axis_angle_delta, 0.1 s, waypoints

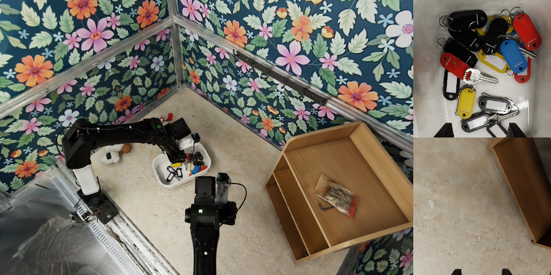R 292 -155 214, 55 -17 -82, 38 -82 43, 33. L 358 164 107, 25 -10 -96, -39 -92 0, 41. Camera 60 -259 1010, 41 37 -83, 67 -74 0

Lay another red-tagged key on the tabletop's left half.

right position: 0.0 0.0 0.0; rotation: 0.35 0.90 -0.26 0.5; gripper: 3.4
left position: 1.7 0.1 -0.8; rotation: 0.00 -0.10 0.99 39.4; gripper: 3.7
